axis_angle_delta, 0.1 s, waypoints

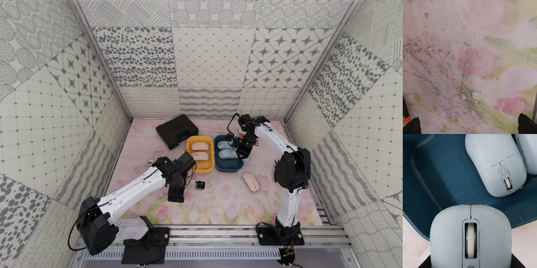R 372 -167 118, -3 9 -100, 87 -49 -7, 59. L 170 151 137, 10 -9 -99, -99 9 -11, 92. Camera -109 63 883, 63 -1 -78, 0 -100 1

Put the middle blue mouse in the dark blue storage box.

right position: -0.7 4.1 0.5; rotation: 0.22 0.13 0.97 19.4; gripper: 5.4
left position: 0.0 -0.1 -0.1; rotation: -0.69 -0.72 -0.07 0.8; gripper: 9.3
